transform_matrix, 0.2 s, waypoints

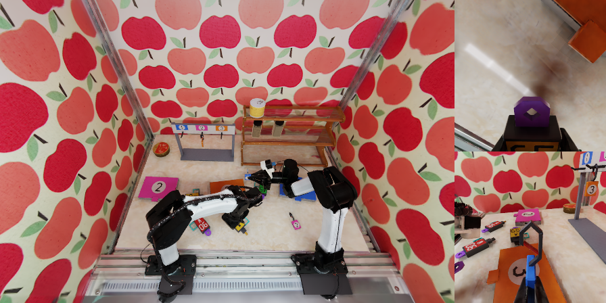R 344 -40 128, 6 100 -5, 100 -7 -7, 7. L 163 44 59, 7 3 -100, 69 -73 3, 44. Camera -131 77 889, 64 0 -77, -1 -100 0
right matrix: 0.076 0.995 0.063 0.344 0.044 -0.066 0.997 -0.040 0.996 -0.073 -0.049 0.128; gripper: 0.007
left matrix: 0.724 0.686 0.072 0.163 0.686 -0.727 0.025 0.044 0.069 0.031 -0.997 0.059; gripper: 0.044

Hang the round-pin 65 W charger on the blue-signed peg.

right matrix: 0.050 0.996 0.071 0.337 0.035 -0.073 0.997 -0.037 0.998 -0.047 -0.038 0.141; gripper: 0.000
left matrix: 0.759 0.595 0.264 0.183 0.594 -0.799 0.093 0.043 0.267 0.086 -0.960 0.091; gripper: 0.000
